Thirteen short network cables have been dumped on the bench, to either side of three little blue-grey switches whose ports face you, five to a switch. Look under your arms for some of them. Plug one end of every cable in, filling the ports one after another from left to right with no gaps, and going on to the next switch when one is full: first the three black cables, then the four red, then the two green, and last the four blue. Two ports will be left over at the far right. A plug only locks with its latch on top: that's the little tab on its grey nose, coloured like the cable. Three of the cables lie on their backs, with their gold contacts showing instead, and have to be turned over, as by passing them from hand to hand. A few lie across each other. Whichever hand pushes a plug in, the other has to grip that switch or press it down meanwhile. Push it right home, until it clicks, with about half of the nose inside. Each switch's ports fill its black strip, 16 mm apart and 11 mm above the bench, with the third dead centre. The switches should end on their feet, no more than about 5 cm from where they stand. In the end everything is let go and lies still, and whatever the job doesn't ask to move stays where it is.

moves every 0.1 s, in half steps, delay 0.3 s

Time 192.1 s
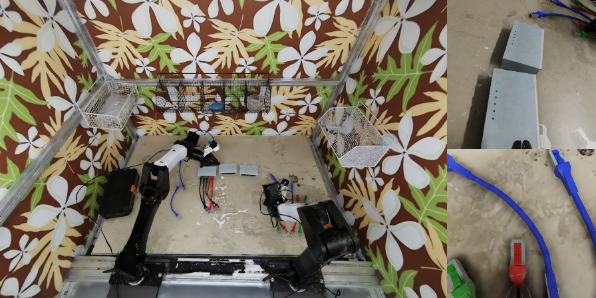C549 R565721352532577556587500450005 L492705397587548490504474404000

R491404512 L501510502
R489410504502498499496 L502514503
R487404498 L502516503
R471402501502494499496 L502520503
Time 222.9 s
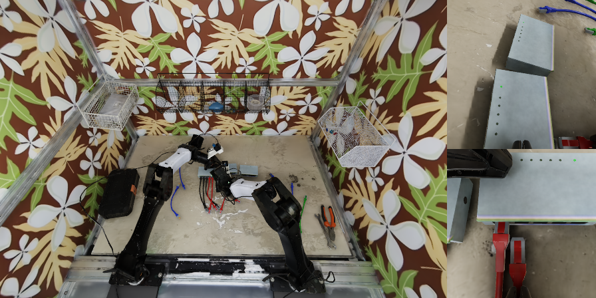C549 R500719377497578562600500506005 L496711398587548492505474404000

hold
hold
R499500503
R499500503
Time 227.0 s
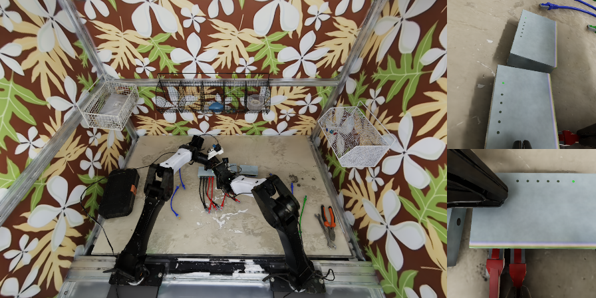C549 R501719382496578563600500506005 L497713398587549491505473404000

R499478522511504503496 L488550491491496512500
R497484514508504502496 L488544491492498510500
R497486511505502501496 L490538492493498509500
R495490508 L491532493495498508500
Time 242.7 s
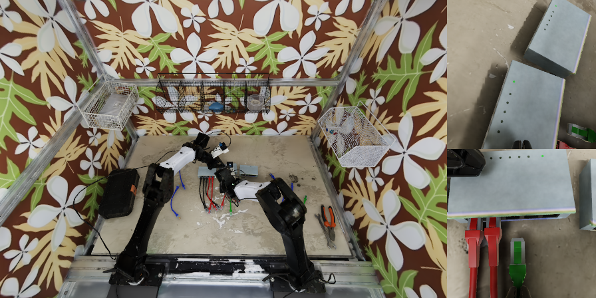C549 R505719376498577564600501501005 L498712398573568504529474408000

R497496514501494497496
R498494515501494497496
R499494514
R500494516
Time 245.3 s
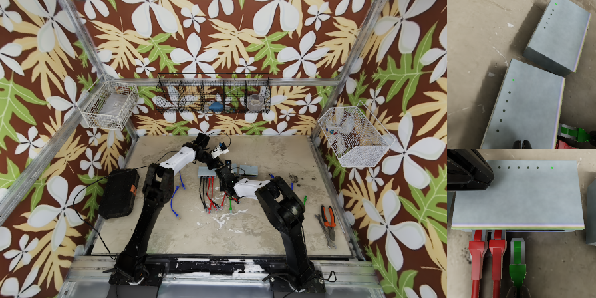C549 R505719379497577563600499506005 L498712398573568504530473408000

R499496505
R499496505
R498498504
R499500503
hold
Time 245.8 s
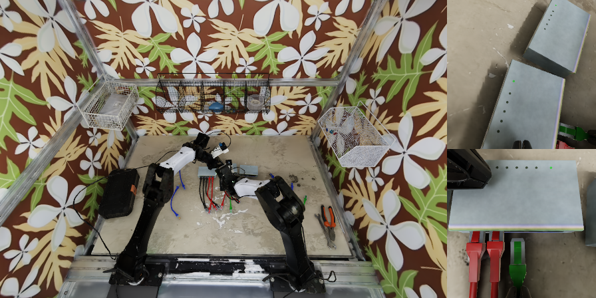C549 R505719379497577563600499506005 L498712398573568504530474408000

hold
hold
hold
L500510500
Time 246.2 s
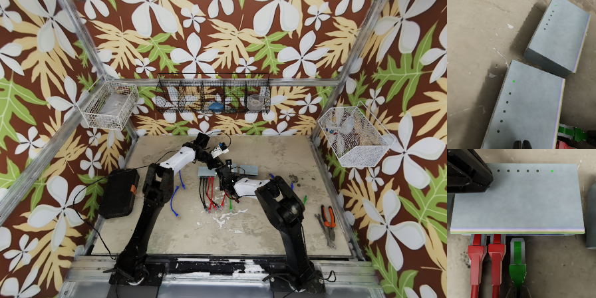C549 R505719380497577563600499506005 L498712398573568504529474408000

R501500502 L498522501
L496532498499500503500
R501500502 L492542495496498505500
R499500503 L491548489491498508500
L488548488489498509500
L490546487491498508500
R501500502 L493544488490498506500
L495542487491500505500
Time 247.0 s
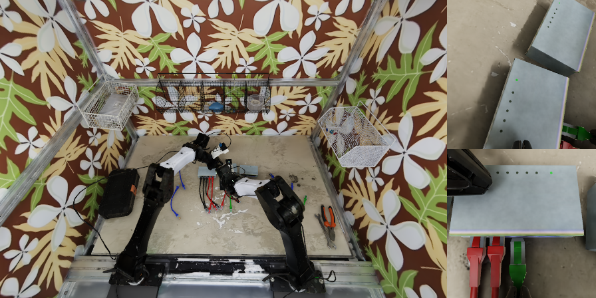C549 R505719380497577563600499506005 L497713399572569505530475408000

R499500503 L495540487491500505500
R499500503 L493540488490500503500
L493540488490500503500
R501500502 L495540487490500503500
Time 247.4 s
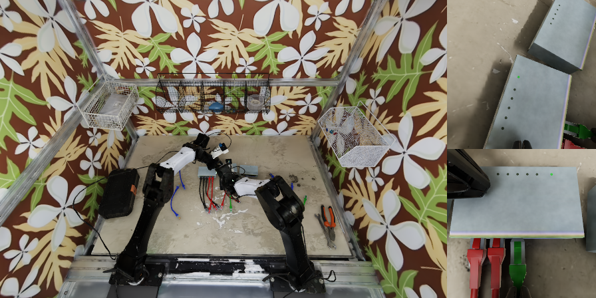C549 R505719380497577564600500506005 L497713399571570505531475408000

L497538488492500502500
R502502503 L493548485490500506500
R501500506 L488558484487498510500
R501502506 L488558484487498513500
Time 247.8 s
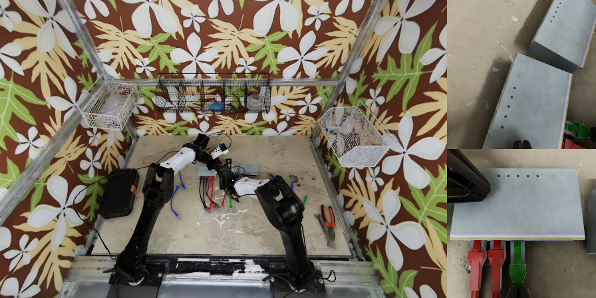C549 R505719381497577564600500506005 L497714398571570505531474408000

R502500508 L488560484487498513500
R503500510 L488558484487498513500
R504498511 L488558484487498513500
R502492515504502502496 L488558484487498513500
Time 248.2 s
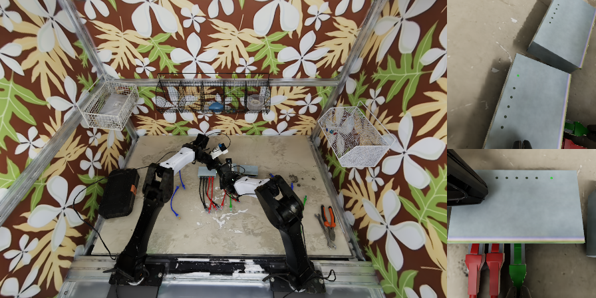C549 R505719381497577563600499506005 L497714398572569504530474408000

R502484520508504502496 L488558484487498513500
R501478525512504504496 L488556484487498513500
R500474531515506505496 L488556484487498513500
R500474531515506505496 L488556484487498513500
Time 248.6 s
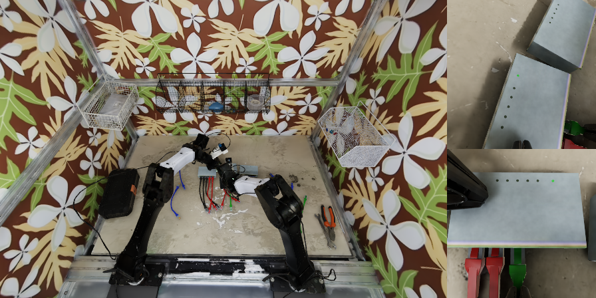C549 R505719382496578563600500506005 L497714398573569504530474408000

R500474531515506505496 L488556484488498512500
R500474528515506505496 L490556483488498512500
R500474528515506505496 L488556484488498512500
R498480520511504503496 L491548485490498511500
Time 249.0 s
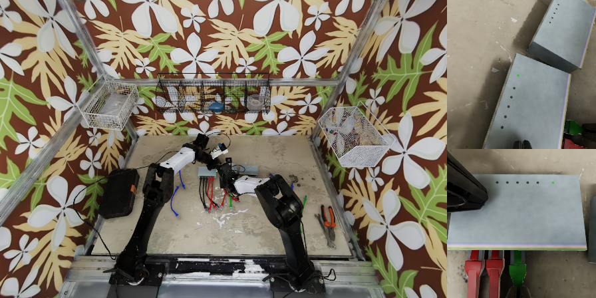C549 R505719383496578563600500506005 L497714398572569504530473409000

R497484514508504502496 L492542486492498510500
R496488509505502501496 L493538488492498507500
R495490508503502501496 L496532489494500506500
R495494503 L497526490496500505500
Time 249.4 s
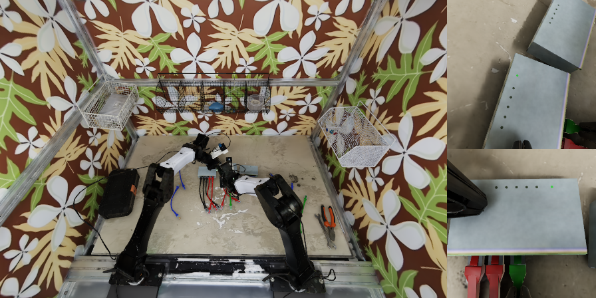C549 R505719383496577564600501506005 L497714398573569504530473408000

R493496500500500500496 L498522492497500507500
R492498498 L500518493496500505500
R492498498 L499518494496500505500
R492498498 L499518494497500507500
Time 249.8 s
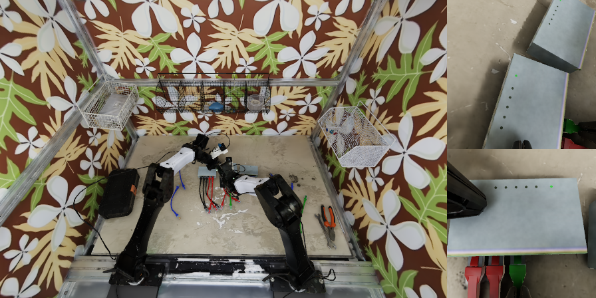C549 R505719384496577564600500506005 L497714398573568504530473408000

R492498498 L499520494497500507500
R493498500 L499520494497500507500
R495498499 L500518493496500505500
R496498500 L499520494496500505500
L499518494496500505500
L499518494496500505500
L499518494
L499518494
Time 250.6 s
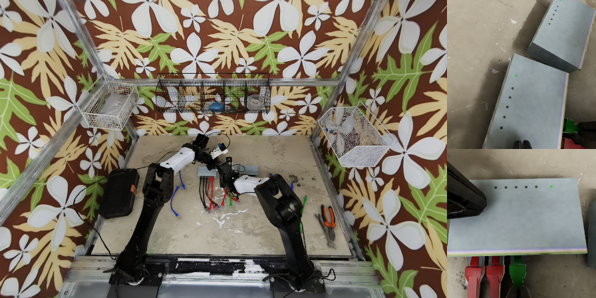C549 R505719384496577564600500506005 L497714398573568504530473408000

L499518494
L499518494
L499518494
R502500499500500500496 L499518494
R502502496497500499496 L499518494
R502502496497500499514 L497512495499500503500
R502502496497500499508 L497506495
R502502496497498499505 L498484497503500498500
R508512486493498497500 L497460499509502495500
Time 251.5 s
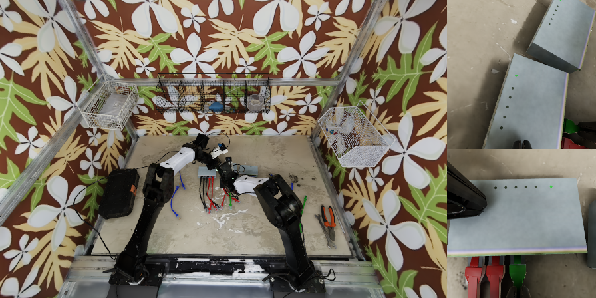C549 R505719384497577564600500505005 L497714399573568504530473409000

R511502479492498495500 L500440500511502491500
R508486479492498495500 L501420502513504487500
R510460473492498495500 L501416502513504487500
R509434469493498497500 L501414502513504487500
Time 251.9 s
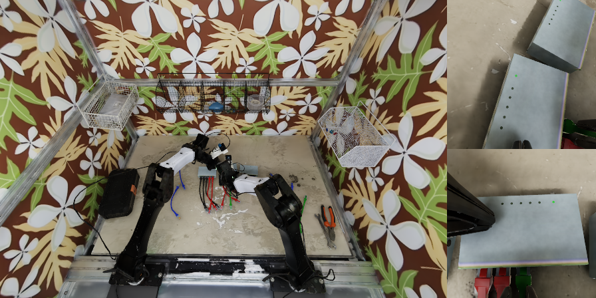C549 R504717386496575566600502505013 L497714398573568504530473408000

R523426465497502499500 L502414503513504487500
R537432464500504500500 L502414503513504487500
R560460457497508499500 L503414505513504487500
R588494448493512497500 L503414505513504487500
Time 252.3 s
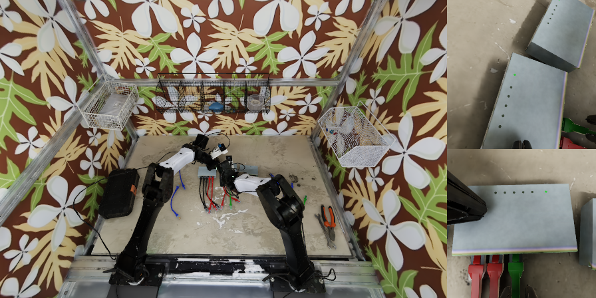C549 R505715383497577564600499505013 L497714398573568504530474408000

R593510449492514495500 L503414505513502487500
R596506454495516496512 L503414505513502487500
R589492461500514500512 L502416508515502486500
R587486462503514501507 L508418514518504487500
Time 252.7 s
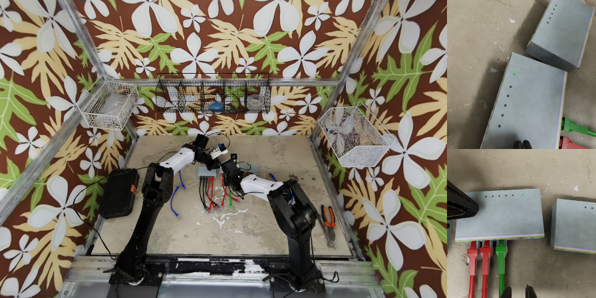C549 R512708378499577564600500502013 L497714398573568504530473408000

R563484474504510502500 L510432513516504488500
R563488474501510502500 L509456511511504491500
R569494468501510502500 L508480509508502493500
R584498457500512500500 L503492510
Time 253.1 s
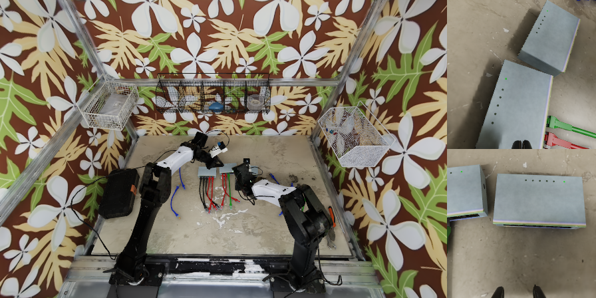C549 R526709372505578563600499493024 L497707397575566505528475408000

R566496465500508500500 L502498508
R560494468500506500500 L502500503
R564496466500506500500 L504504502
R578500455498508501500 L506504499499500503500
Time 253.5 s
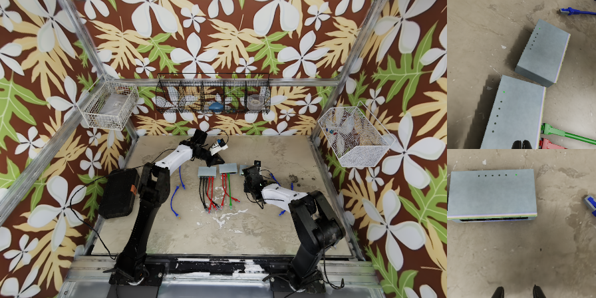C549 R538708369510577563599499485024 L498703398577564506526477406000

R560500464 L506506499
R556500464498502501500 L506508499498498504500
R557502463498502501500 L503516498494496506500
R572504452497504499500 L505524497492496507500
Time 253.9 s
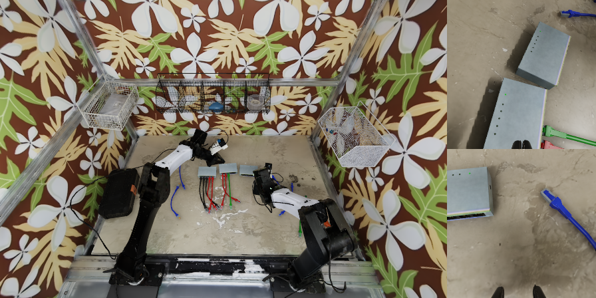C549 R547708365514577563598500479024 L498703398577563507526478406000

R557502463 L505524497492496507500
R552502466497500499500 L507528496491496508500
R556504464498500501500 L508538493487494510500
R570508453498504501500 L508544493486494511500
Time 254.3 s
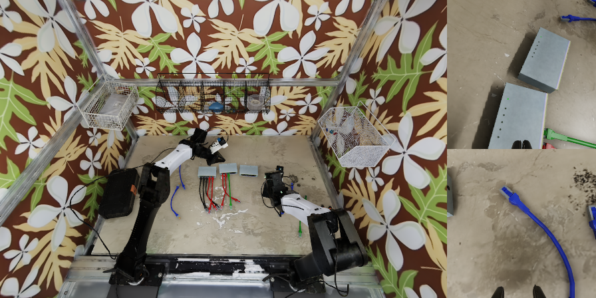C549 R560707360519576562596500471024 L499700399578562508526480405000

R554506461 L505550492484494512500
R547504465498500501500 L503558493482492513500
R551504465498498501500 L503566493480492514500
R568506457496502500500 L503570493481492516500
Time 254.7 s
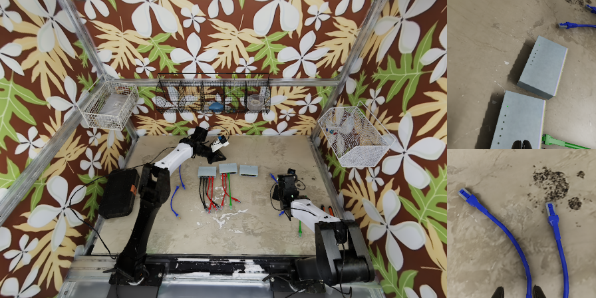C549 R572707356523576561593500464024 L500697400578561509525481405000

R548506464 L502568492483492515500
R536508467496496500500 L501566490483492515500
R531514465497496502500 L500562493483492515500
R536516462 L500562493483492515500
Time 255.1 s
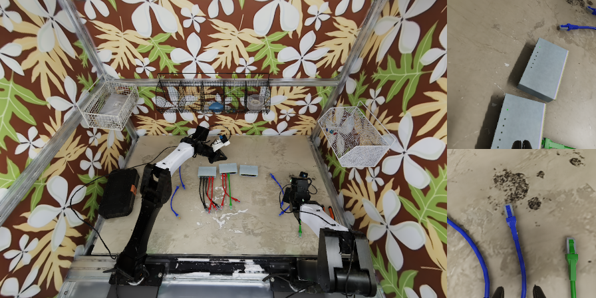C549 R583706352528576559591500458024 L501698400578562508527480406000

R534512468497498502500 L500562493484492512500
R515508479498494501500 L499564491484494512500
R505512485498492501500 L498564492484494512500
R501516486498492501500 L498564492487494513500
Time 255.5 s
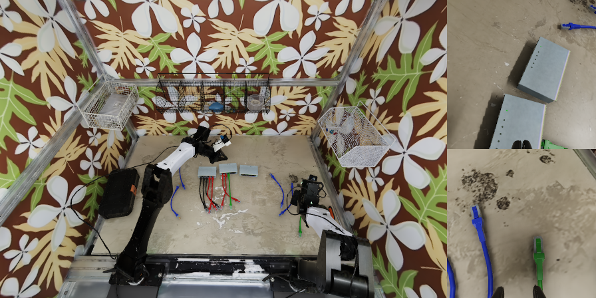C549 R591707348530576557589499454024 L502698400577563509528479406000

R501520483498494501500 L498562492487494513500
R503524482498494501500 L498560492486494511500
R501526483498494504500 L498554492487496510500
R498530485498494504500 L496540493491496508500
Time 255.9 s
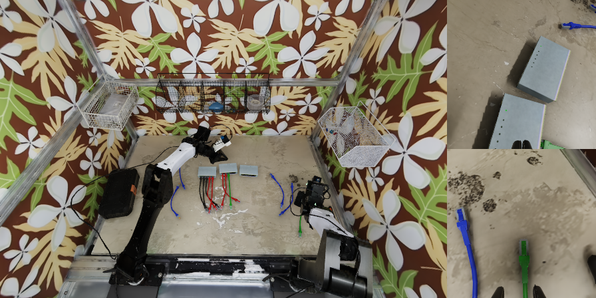C549 R595707347531576557588499453024 L502699400576564508528478407000

R491532489497494502500 L496516498496498505500
R488528488497492502500
R489522490497492502500 L500494500
R489514490497492502500 L500492500
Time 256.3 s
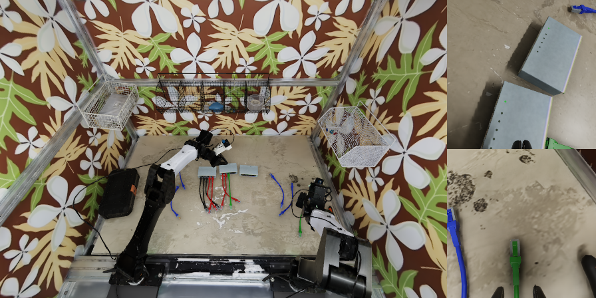C549 R597709346532575558588499452024 L502706399573568506532474409000

R489514490497494502500 L501492502
R488516488495494503500 L503492501
R488516488495494503500 L503492501
R488516488497494502500 L501492502
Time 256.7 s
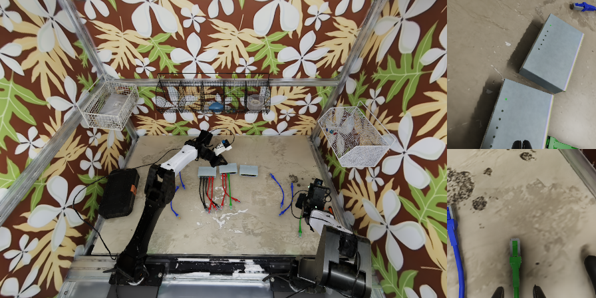C549 R597710346531575558588499453024 L502707399572569506532474409000

R492512491 L501492502
R495506496 L501494502
L503494501
R501496502 L502496499
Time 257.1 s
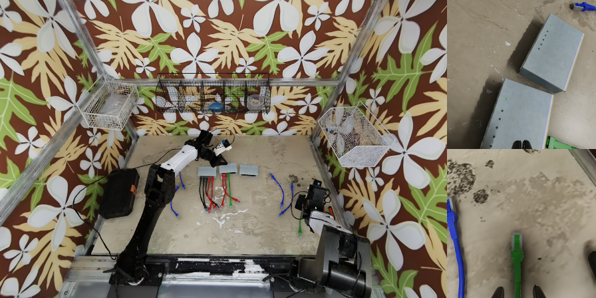C549 R595712345530577557589499455024 L502707399572569506532474409000

R501496502 L502496499
L500496500
L500496500
L502496499
L500496500
L500496500
L500496500
L500496500
hold
R502504503
R504510507
R506522510
R506534510
R507536508
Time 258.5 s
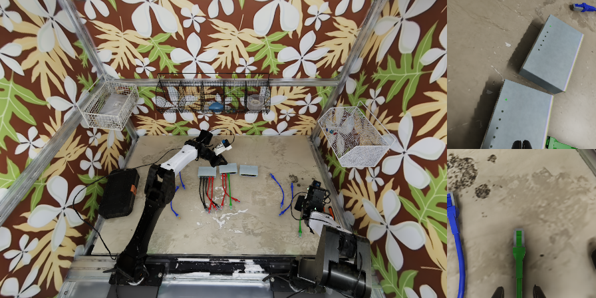C549 R595713345529577557590499456024 L502707399572569506532474409000

R506530506
R506524506
R504522502
R503524501
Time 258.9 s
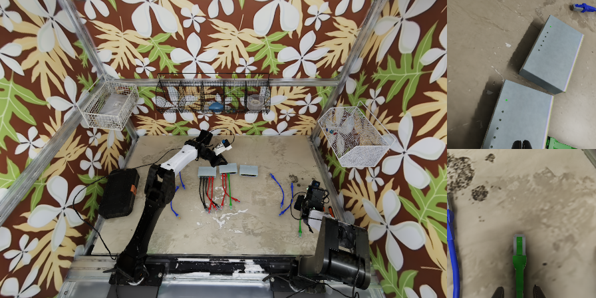C549 R596716347529576558590500456024 L502707399573569506532474409000

R503526501 L502496499
R503528501 L500496500
R502524499 L500496500
R501518497 L501496502
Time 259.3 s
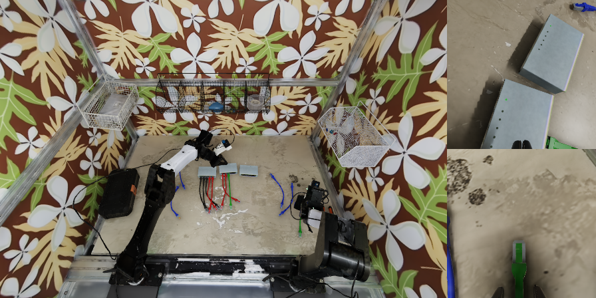C549 R597717348530575559589500455024 L502707399572569506532474409000

R500514496 L501496502
R499514494 L501496502
R499516491 L501496502
R499516491
